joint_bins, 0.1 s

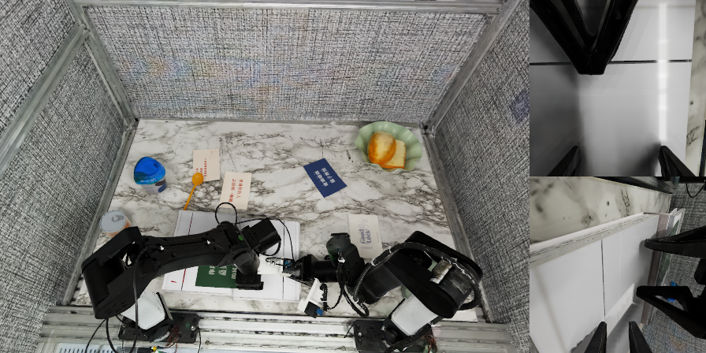R joints 43 94 10 51 -38 -113, 149 -30 36, 7 89 -44, -1 45 90, 18. L joints -56 89 48 -39 9 34, 136 53 39, -3 -24 -97, -100 3 2, 61. Camera -132 24 933, 56 2 -83, 4 -100 0

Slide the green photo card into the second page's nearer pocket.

129 129 128 130 129 129 55 129 127 129 123 125 129 170
